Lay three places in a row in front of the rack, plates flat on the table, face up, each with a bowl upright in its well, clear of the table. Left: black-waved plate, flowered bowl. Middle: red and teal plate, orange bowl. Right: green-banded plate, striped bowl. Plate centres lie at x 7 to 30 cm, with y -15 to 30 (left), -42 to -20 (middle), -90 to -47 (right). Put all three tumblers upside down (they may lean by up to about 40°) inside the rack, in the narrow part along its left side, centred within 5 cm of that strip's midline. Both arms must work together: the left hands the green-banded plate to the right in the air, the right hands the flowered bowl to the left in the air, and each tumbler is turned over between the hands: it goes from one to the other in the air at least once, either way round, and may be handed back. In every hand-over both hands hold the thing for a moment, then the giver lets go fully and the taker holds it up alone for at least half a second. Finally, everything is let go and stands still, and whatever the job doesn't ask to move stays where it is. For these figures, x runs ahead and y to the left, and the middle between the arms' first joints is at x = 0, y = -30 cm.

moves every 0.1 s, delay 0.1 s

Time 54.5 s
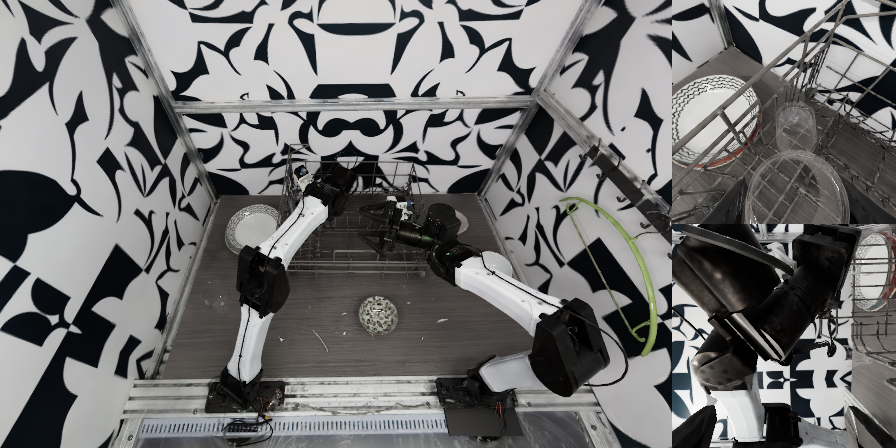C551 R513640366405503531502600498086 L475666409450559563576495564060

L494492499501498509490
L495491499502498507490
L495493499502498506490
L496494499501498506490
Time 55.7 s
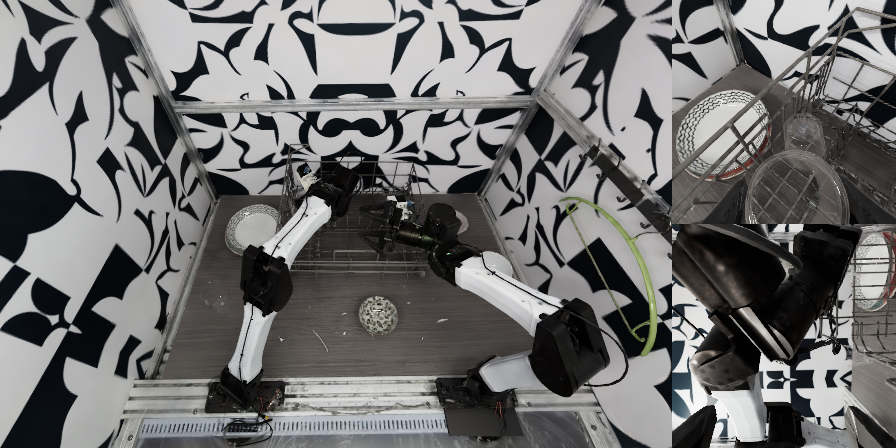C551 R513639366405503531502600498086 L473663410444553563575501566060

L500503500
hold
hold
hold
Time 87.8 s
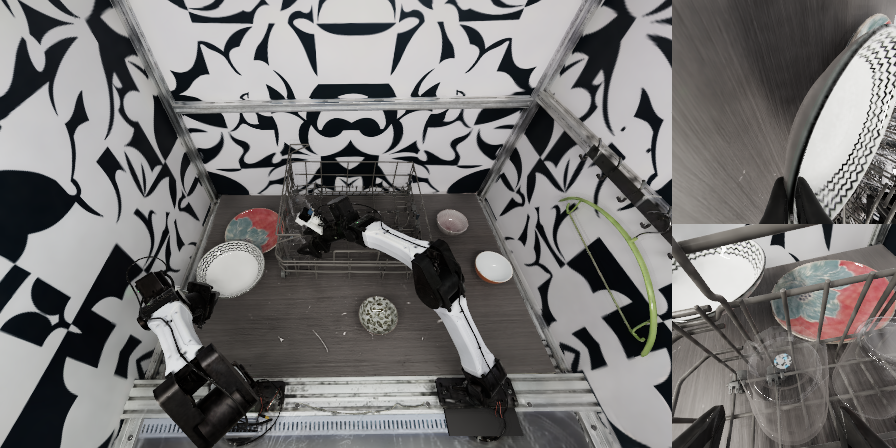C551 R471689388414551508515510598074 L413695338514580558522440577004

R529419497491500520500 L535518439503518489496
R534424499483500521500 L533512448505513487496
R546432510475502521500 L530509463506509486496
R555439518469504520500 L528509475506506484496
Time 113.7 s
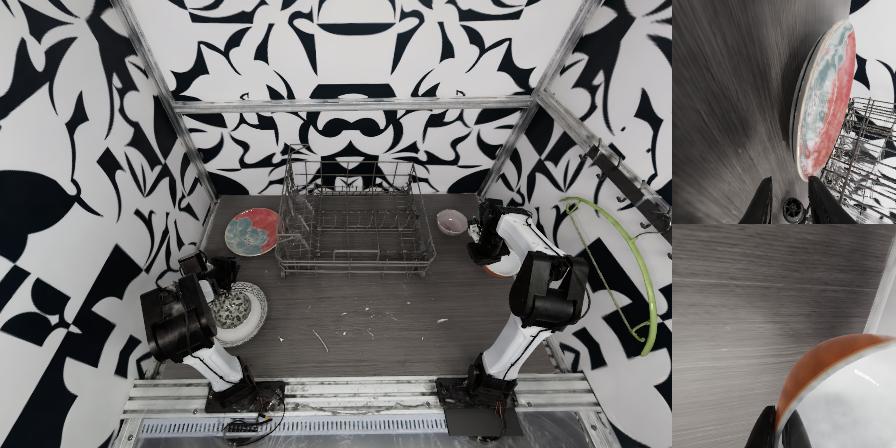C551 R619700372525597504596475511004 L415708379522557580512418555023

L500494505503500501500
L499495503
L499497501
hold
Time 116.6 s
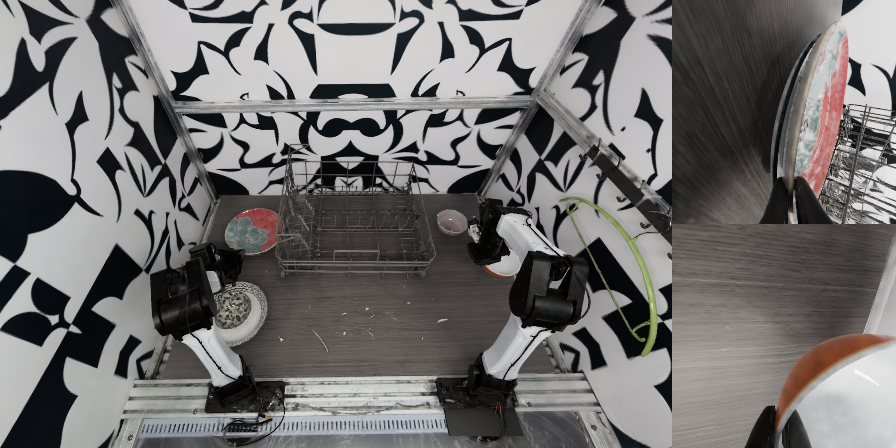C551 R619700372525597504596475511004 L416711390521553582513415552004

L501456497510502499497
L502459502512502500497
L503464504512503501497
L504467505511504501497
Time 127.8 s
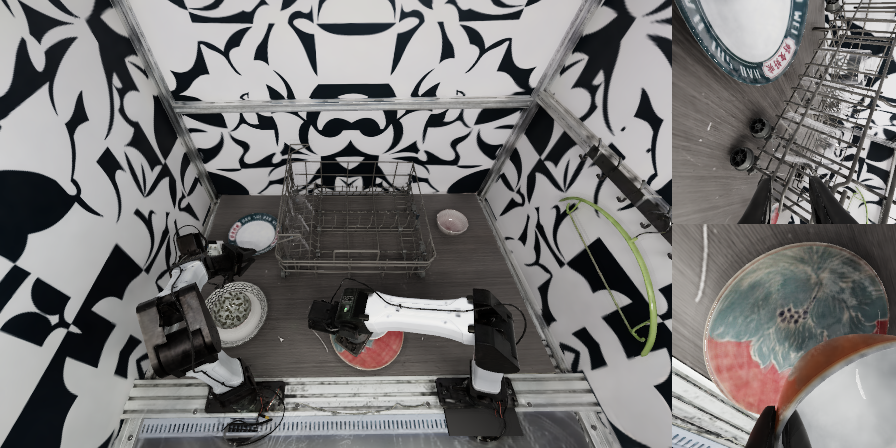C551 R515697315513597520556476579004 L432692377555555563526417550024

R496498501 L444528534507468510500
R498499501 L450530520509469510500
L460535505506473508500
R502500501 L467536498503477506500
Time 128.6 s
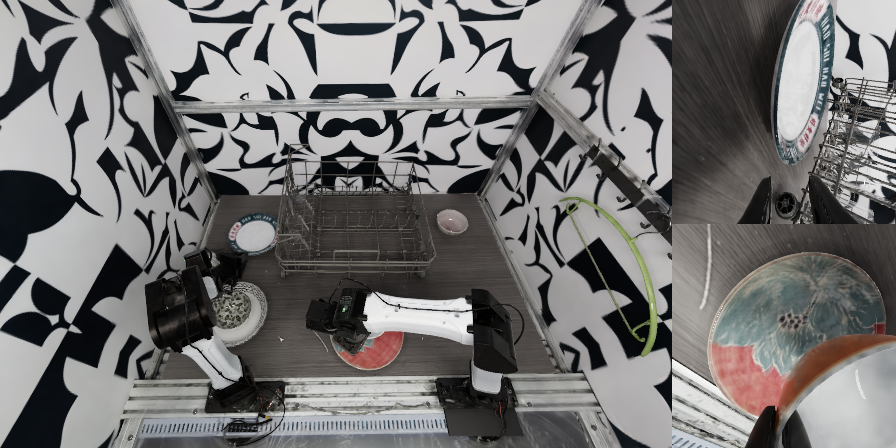C551 R514697315512597521557476578004 L421708383532550580515414548024

L479507501497489504500
L480509500496489504500
L482508500497491504500
L487506500497493503500
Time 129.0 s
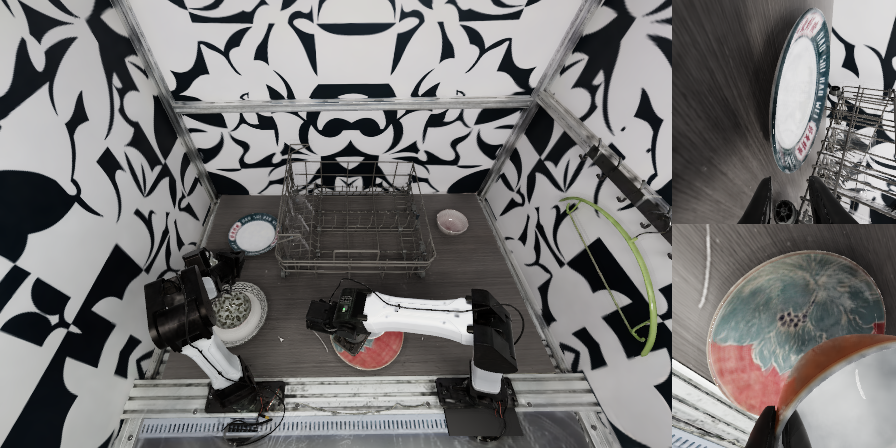C551 R514697315513597521557475579004 L418708384528551582514414549024

L491504500498495503500
L495503500499497502500
L498501500
hold
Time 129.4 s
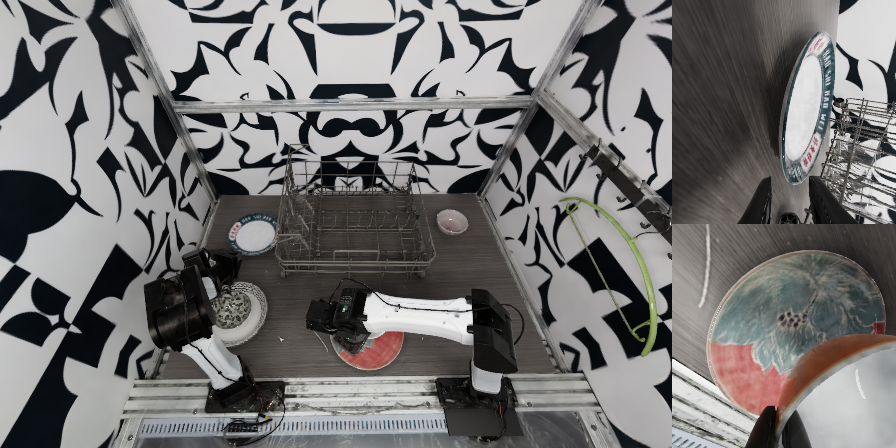C551 R514697315513597521557475579004 L415709384522553582514415551024

hold
hold
L502501499
L502501499
L502501499
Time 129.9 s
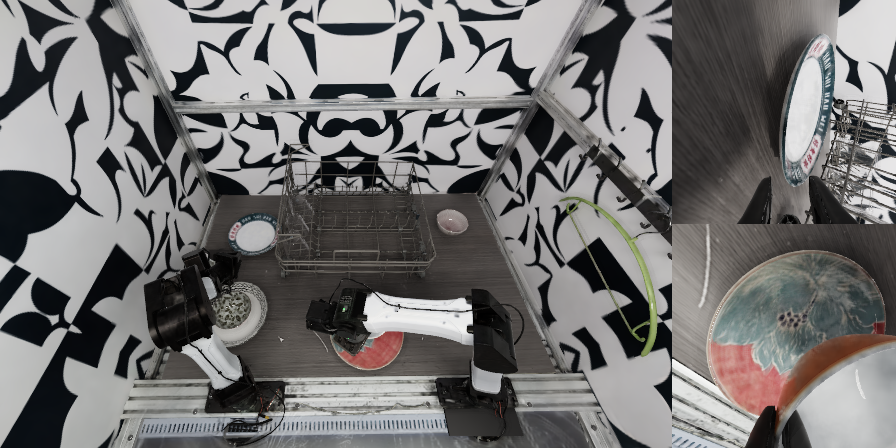C551 R514697315513597521557475579004 L415709384521553582514415551024

hold
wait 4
R499513498500500502497 L500505508
R497526497500500503497 L500509516500499500500
R498530496 L501511521
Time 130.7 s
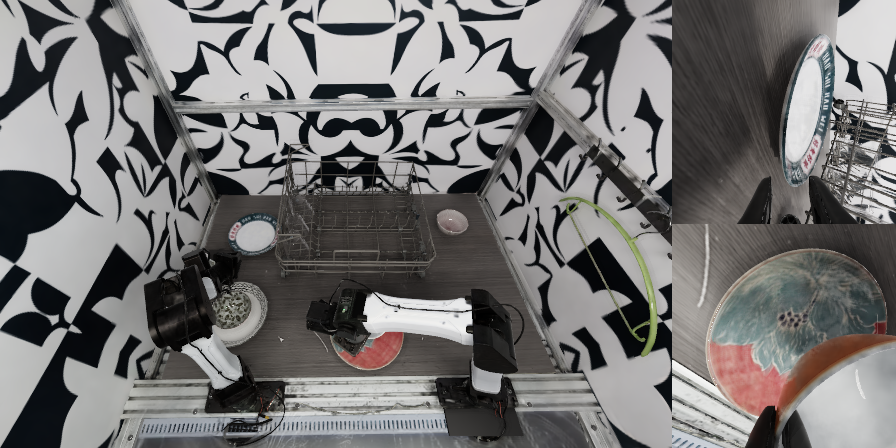C551 R515698315514597521556475579004 L415710385521552582514415550024

R495525497500500504497 L502512523
R491519499501500505497 L505513520499499499500
R491517500501500505497 L506513518498500499500
R494517500500501503497 L502504516
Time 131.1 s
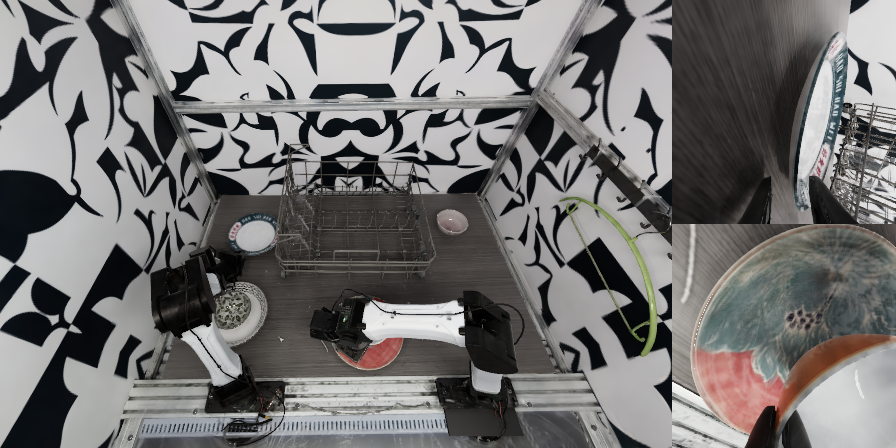C551 R516706313514597521556475579004 L416716389522554581513416552024

R497517500500501501497 L498495515
R498512500 L498495510
R498508500 L498495509
R497504500 L498495509502499500493
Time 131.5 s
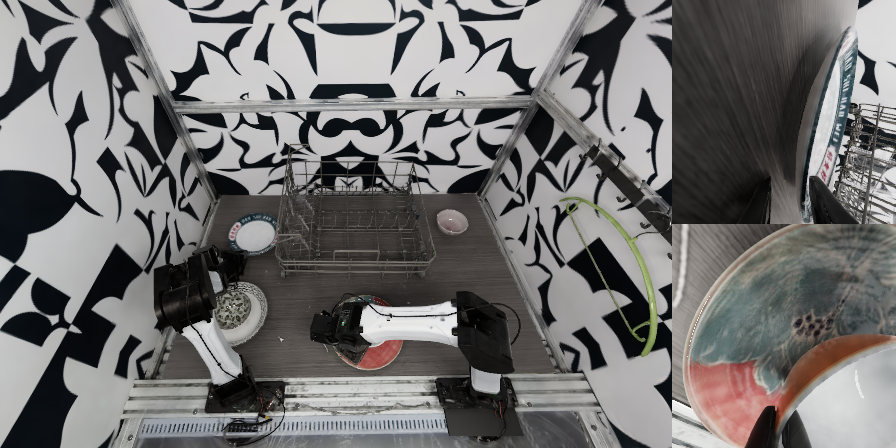C551 R516710313514597521556475579004 L417717391522555581514416553025

R496503500 L498495509502499500493
R497503500 L498495509502499500487
R496503500 L499495507502500500491
R497503500 L500496505502500501493
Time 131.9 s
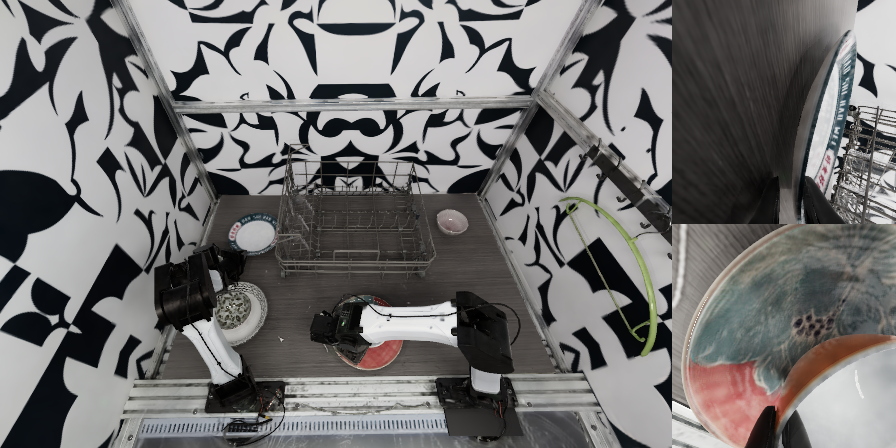C551 R516710313514597521556475579004 L416716392522554581513416553012

R497503500 L500498502
R497503500 L500499501501500500492
R497503500 L500499501500500500495
R498503500 L502504497497500499500
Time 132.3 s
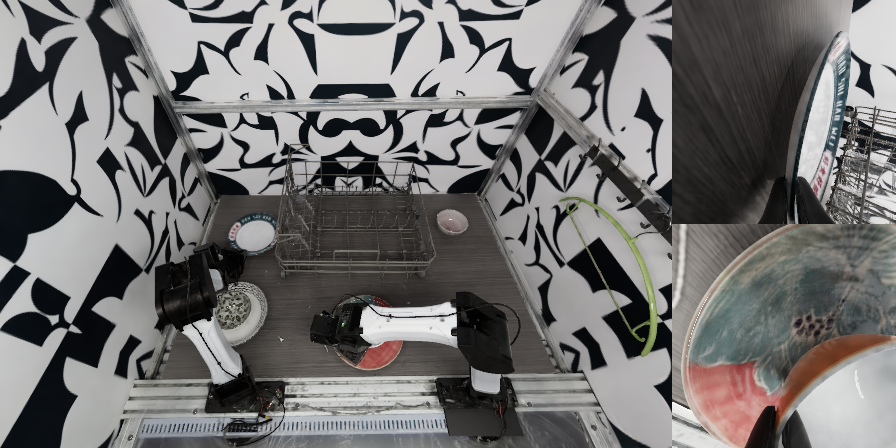C551 R516710313514597522556474579004 L416716393522553582513415552005

R498503500 L503509493494500498500
R498502500 L503495493495500498496
R498503500 L502481492496500498496
R498503500 L501466493499500499496
R498502500 L499453497502500501496
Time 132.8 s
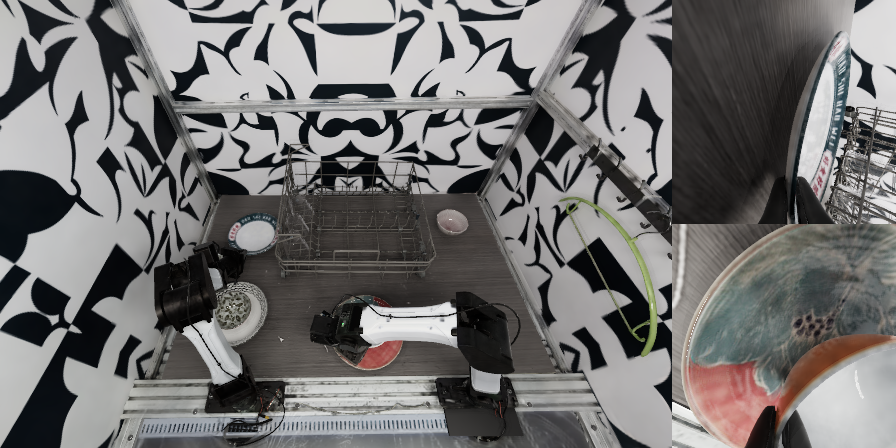C551 R516710313514597522556474579004 L416715392522556580513417554005

R498502500 L498457501505501502496
R498503500 L496461506508501502496
R498503500 L496464510510502503496
R498502500 L496466511511502503496
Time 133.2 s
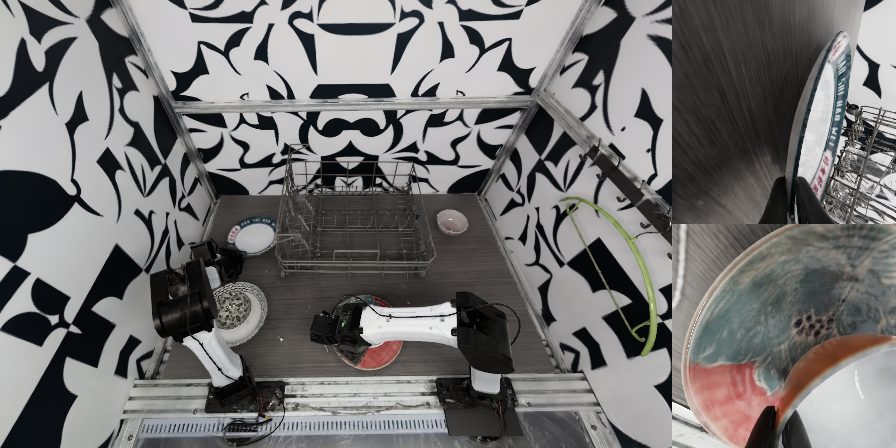C551 R516710313514597522556474579004 L417713389522561577510421560005

R498503500 L496464513512502504496
R498502500 L496464512512502504496
R498502500 L497466512511502503496
R498503500 L498473511510502503496
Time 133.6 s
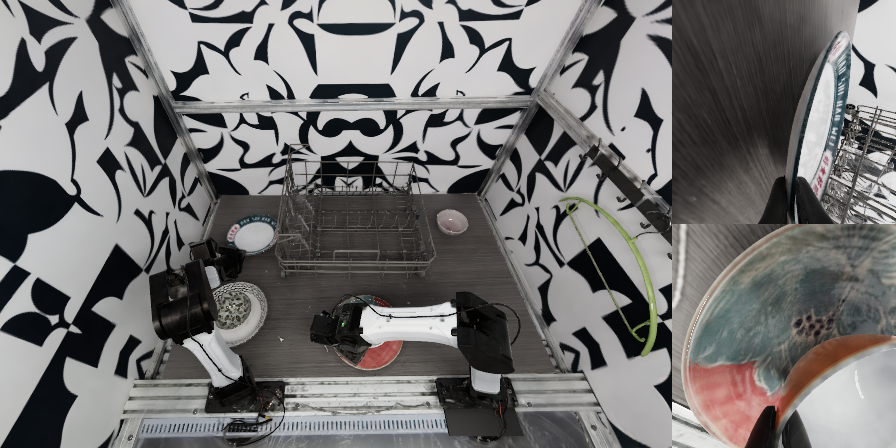C551 R516710313514597522556474579004 L417710390521559578511419558005

R498502500 L500483507507502502496
R498503500 L501494503503502501496
R498503500
R498502500
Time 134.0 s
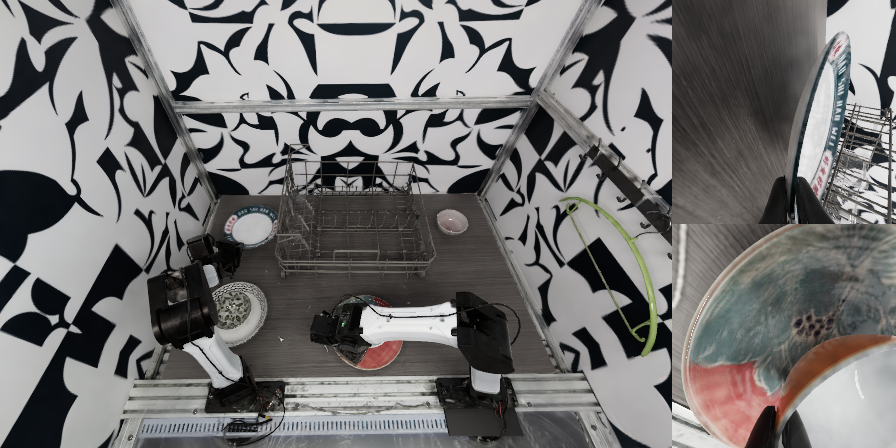C551 R516710313514597522556474579004 L417704392521554582514416552005

R498502500
R498502500
R498502500
R498503500 L497492494496496496496
R498502500 L495483488492493493496
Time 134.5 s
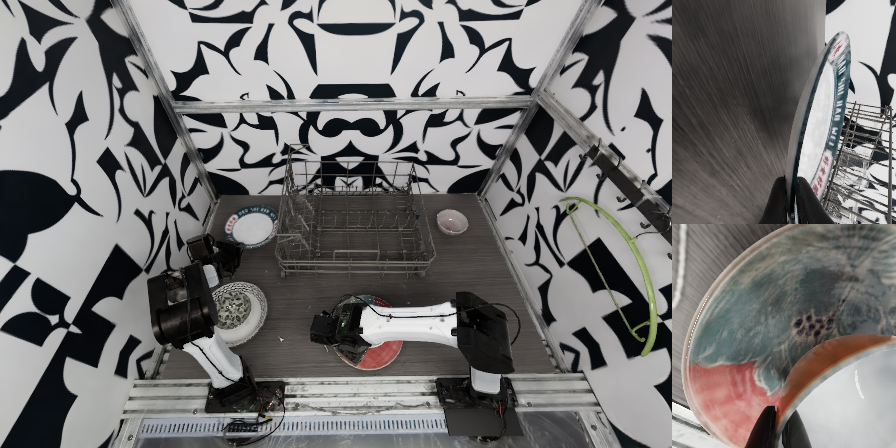C551 R516710313514597522556474579004 L417704392522554581514416552005

R497499500499500502514 L490456488493490492496
R495495499499500503509 L486435491496488493496
R492490499500500505517 L488422491498489495496
R493485497499499505508 L492423489497490495496
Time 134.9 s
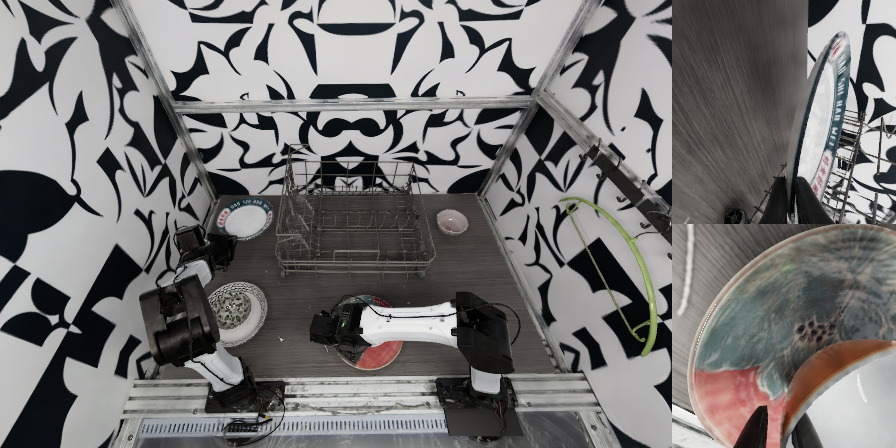C551 R515710313512597522556475579015 L414687391519552583508415552005

R501484495499500501508 L504431484495494496496
R509483494498500498500 L513438480493497496496
R508469493 L531448477493504498496
R506454492500499498500 L545453475493509499496
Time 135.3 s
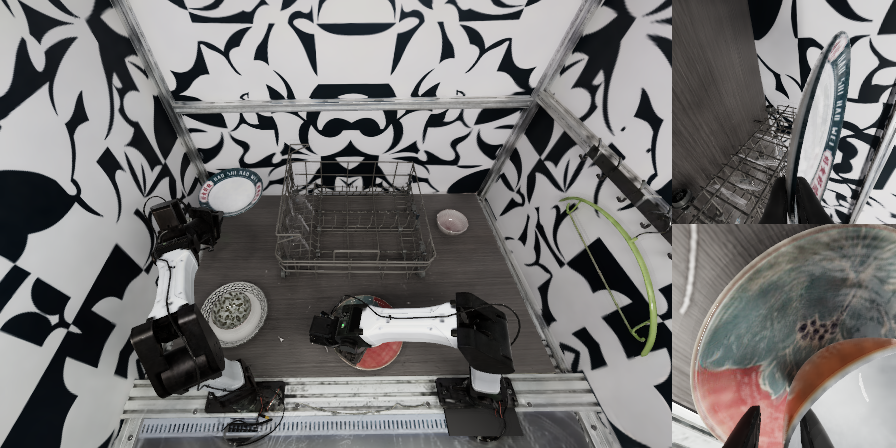C551 R515710313513597522556474579024 L414656389516546587507411546005

R497438499505494501500 L565470473493517501496
R493430506510489503500 L576484472492522503496
R509428519518485501500 L582501470491525503496
R524429528523482498500 L584509470491527503496
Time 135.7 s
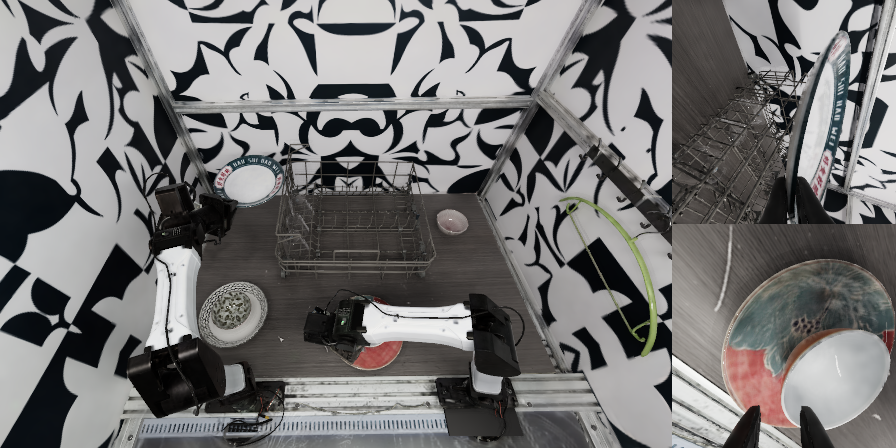C551 R511696313508596528553472580024 L434641383529547583518412543005

R540424528526483498507 L583512470492529503496
R546419527527485499507 L582511471494530504496
R547415522527487500518 L583510470496531503496
R544413519527487501515 L584509470498532502496
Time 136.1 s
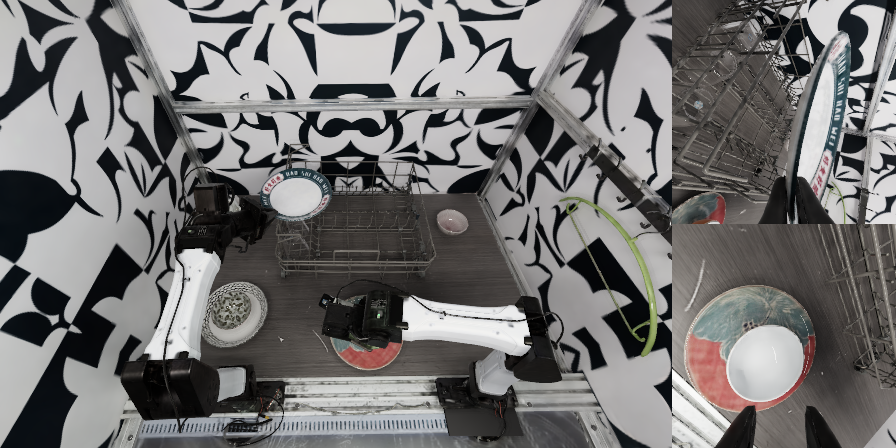C551 R518674320498587550544456578034 L462643375552552568535414539005

R531413519528485498523 L580513470498532500496
R518409521530483498515 L576519471496531499496
R502424527530481491508 L560525478495525500496
R492441531529481483500 L546529485494519500496
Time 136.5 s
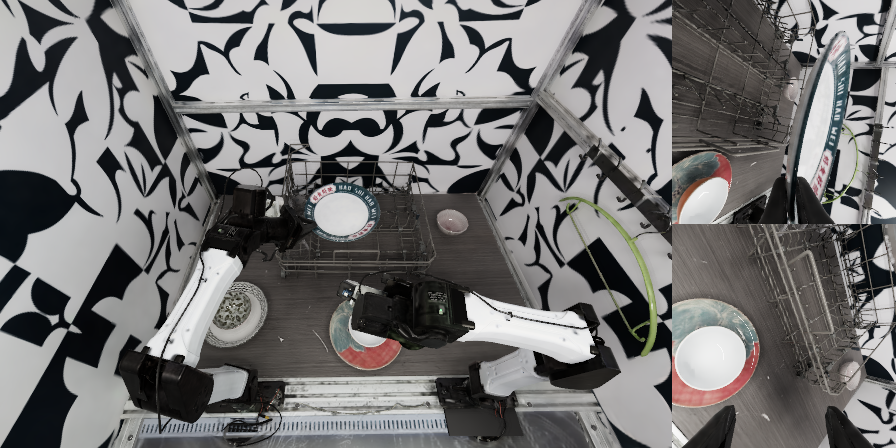C551 R525650325487571569534438570060 L488644365572551546546414523005

R483462533526482479500 L526523494495511501496
R475473534523484480500 L513519498496505501496
R479486536518489485500 L506517500496502501496
R484493537513493490500 L505516501496502501496
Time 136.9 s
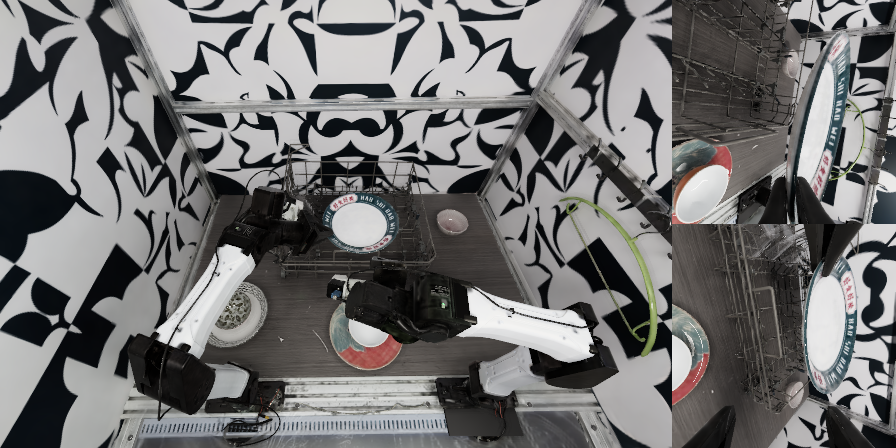C551 R519641333484557581509419558060 L496646362577551537548414519005

R490505538509496492500 L504517500495502501496
R492512539506498494500 L504518499495501501496
R497520536503501494500 L504517499495501501496
R499524533501502495500 L503513499496501501496
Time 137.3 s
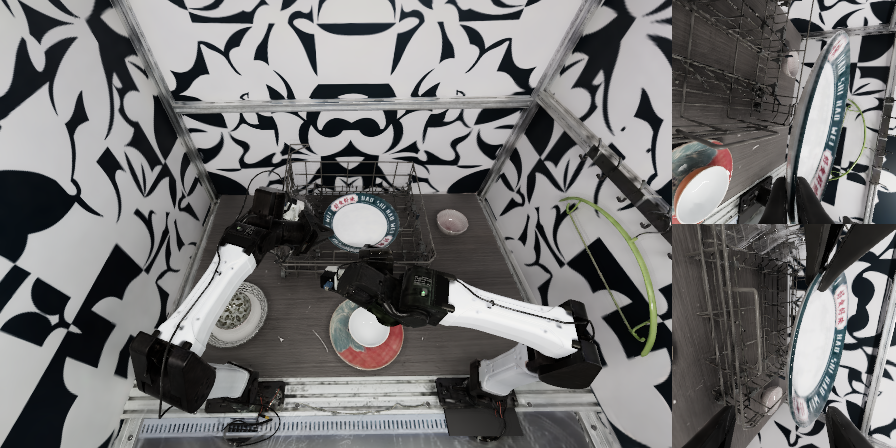C551 R517645344489552585499415552060 L497648363577552536548415519005

R498514522 L502505500
R497504512
R496495505501498502483 L500498499
R497494503501499502483 L500498499
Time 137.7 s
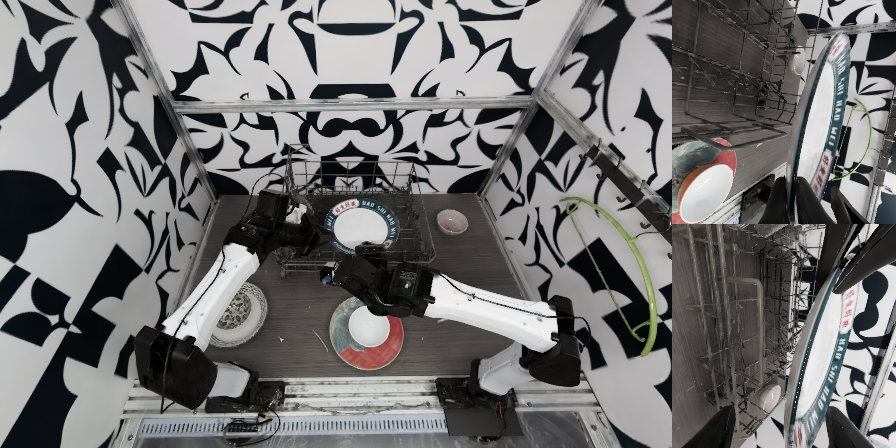C551 R517652350493552585495415552056 L497651363577554534549416521005

R499495503500499502473 L500498499
R500495503500499502482 L500498499
R500496503500499502476 L500498499
R501496502500500501485
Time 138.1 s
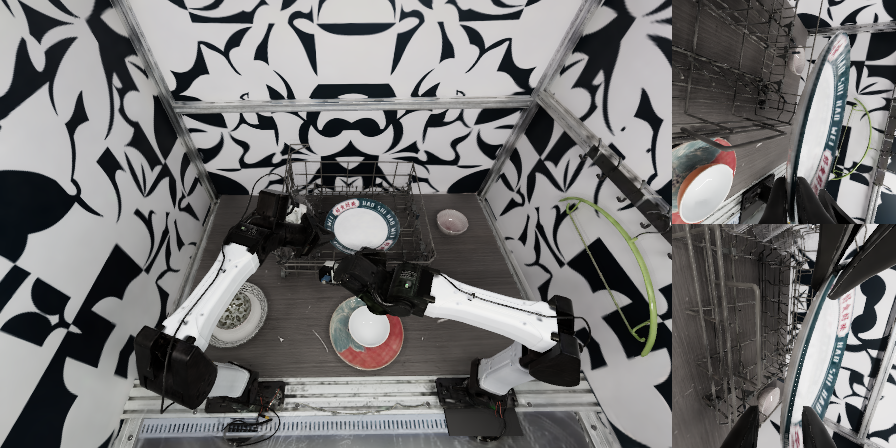C551 R517652351492552585495415552023 L497651363577553534549415521005

R501496501500500501488
R501497500
R501497501500500501492
R502497500500500500495 L500498500
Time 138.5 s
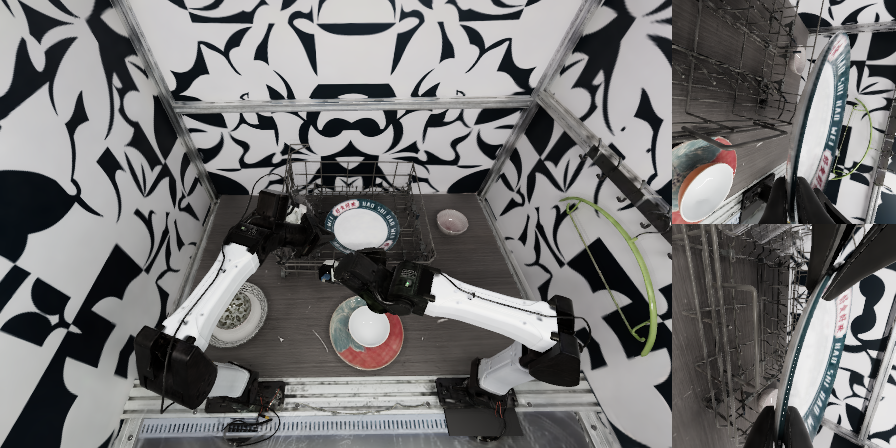C551 R516651351491552585497415552005 L497651363577554534549416521005

R502497500 L500498499
R502498499 L500498498
R502498499 L500499498
R502498499 L500499498
R502498499 L500499498
R502498499 L500499498
R502498499 L500499498
R502499499 L500499498
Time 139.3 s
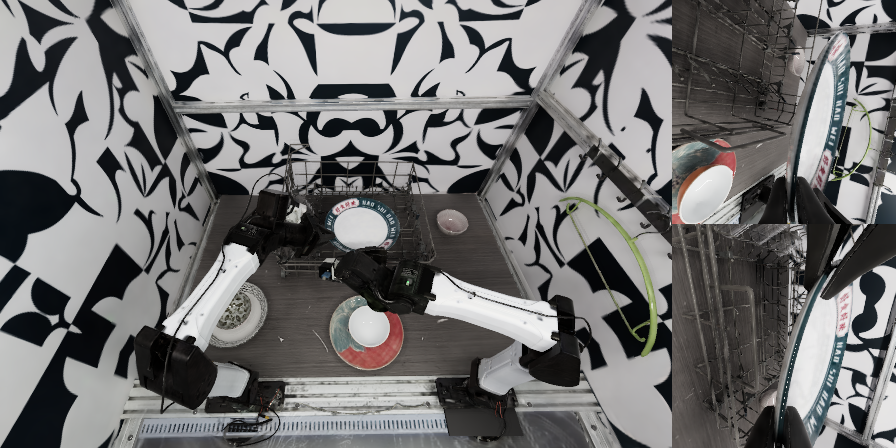C551 R517651352491552585498415552004 L497651363577553535549415521005

R502499500
R502499500
hold
hold
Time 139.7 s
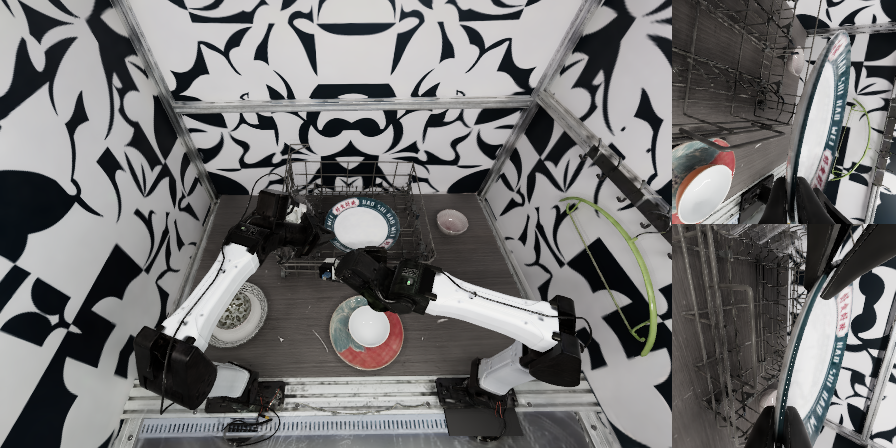C551 R517651352491552585497415552004 L497650363577553535549415521005

hold
hold
L498504498498500501522
L497508497496499502522
L495512497495498504516
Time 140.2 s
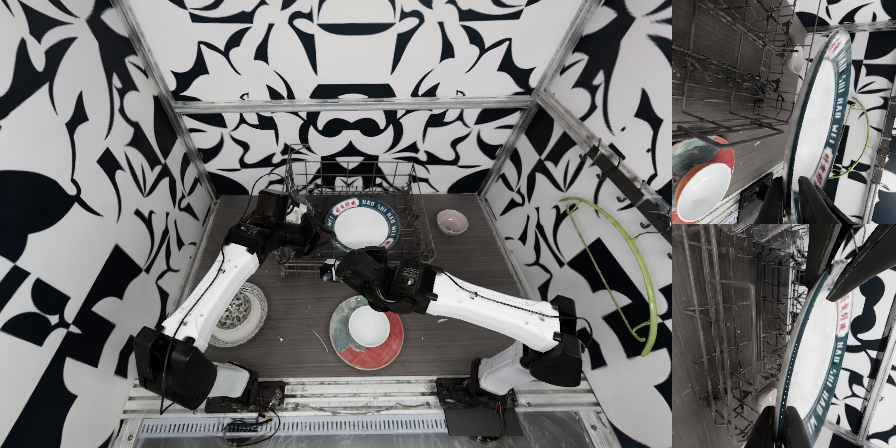C551 R518651351492553584493415553004 L498650362578552533548415521017

R497497502501502506497 L491520499494495507500
R496497503502503507497 L491523494492498508500
R495496503502503507497 L491526488491500509500
R497496503502504507497 L480512486494500507500
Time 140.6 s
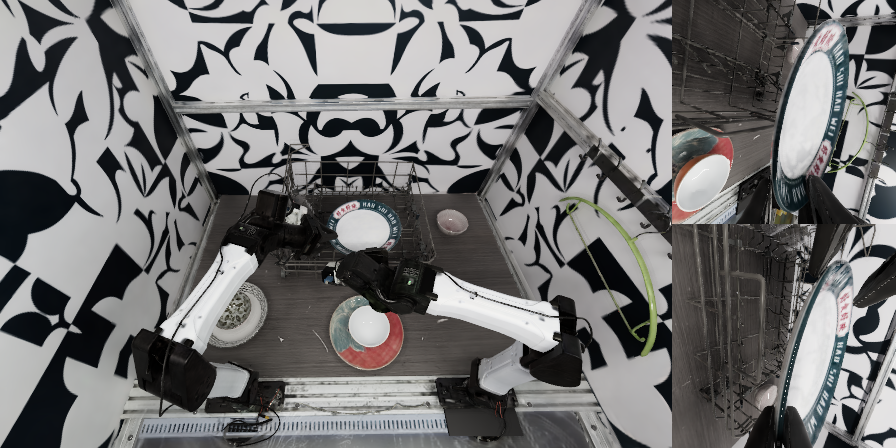C551 R518652351493554584490416553004 L498650360579553530548415523025

R499496503503504507497 L468497487497499505500
R515495505503508506497 L461481495502497503500
R532494508504512505497 L458474503506494502500
R556490509505518505497 L472492503502496503500
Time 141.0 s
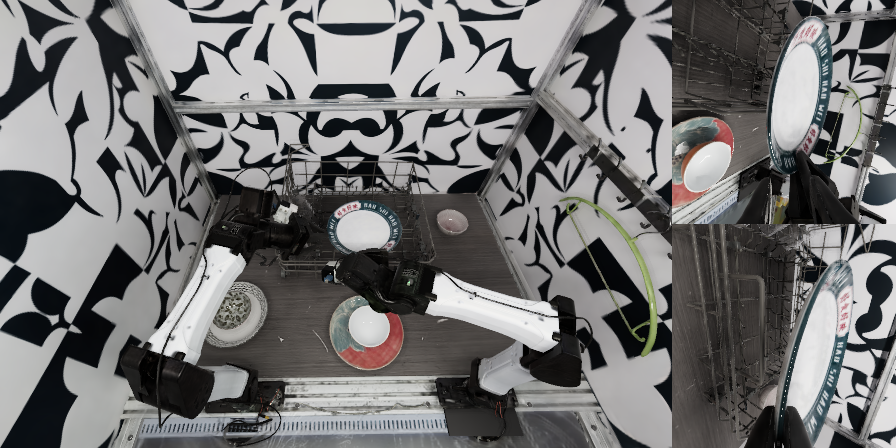C551 R519653351494554584494416554004 L491641356580551531547414519025

R577485512507522505497 L484511502497497505500
R589486509507525504497 L492524503494498506500
R592490506506525502497 L493526505493497506500
R589499499504524499497 L493525507494496506500
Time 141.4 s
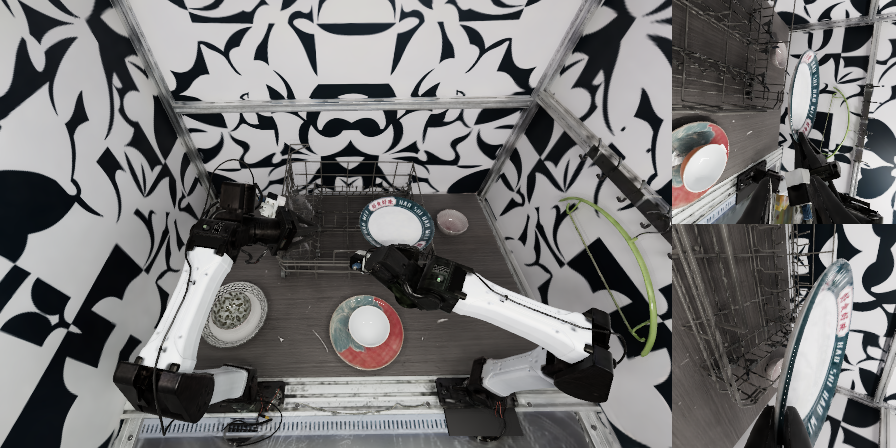C551 R541651354507553585509415552004 L487635355581547534545412515025

R586508493502523496497 L493525507494496506500
R583518484500521494497 L494524507494496506500
R582523478499520492497 L495522507495496505500
R578528470498520493497 L496517506496497504500
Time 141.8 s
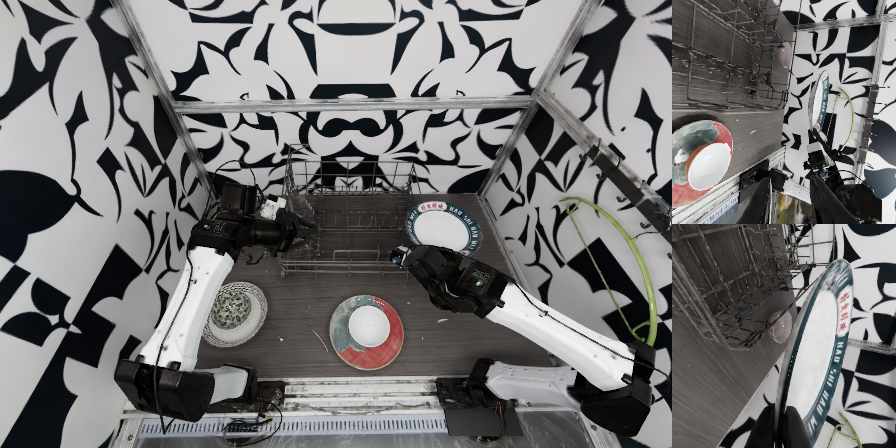C551 R568655352526553581520415549004 L486638356580550533547413518025

R575531465498521493497 L497509503498498502500
R569537461500525495497 L499502502
R566542459502529496497
R557548461502533496497
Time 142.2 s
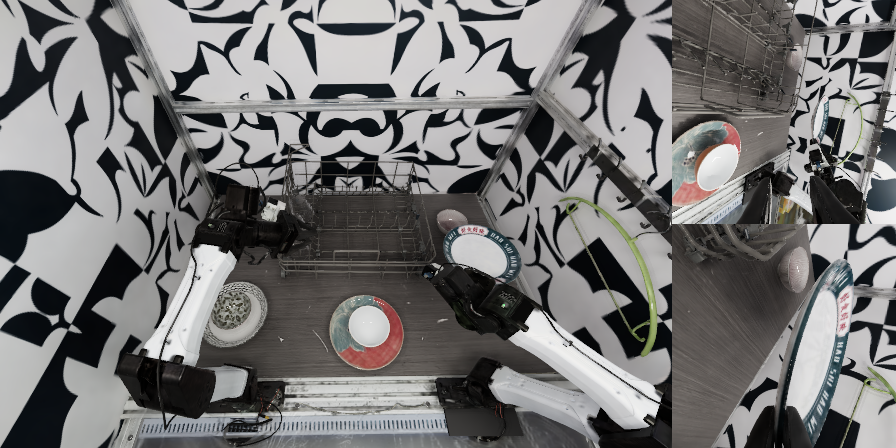C551 R590667341543555572529416547004 L485642357578553533549415521025

R549551462503536496497
R536547468503536495497
R527544471503535494497
R520537475503533493497 L500498500
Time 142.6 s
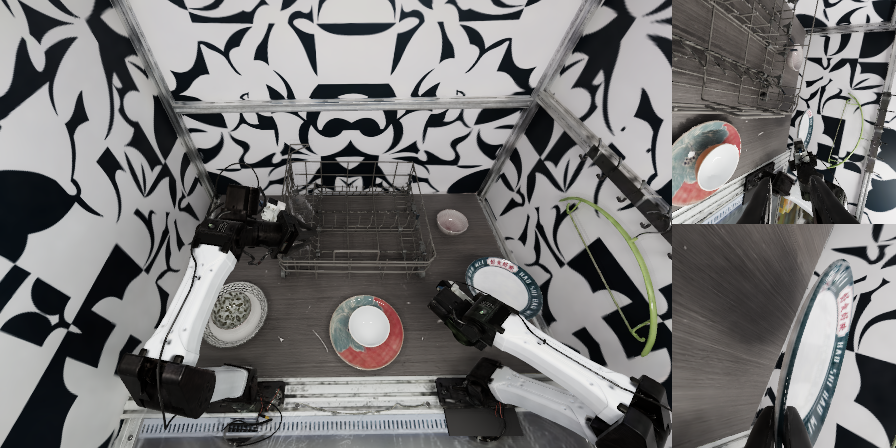C551 R602686330563557552543418537004 L485642357578554533549416521025

R516535475504532494497 L500498500
R513532474501530493497 L500498500
R512531473499528492497
R512527476497522492497 L500498500
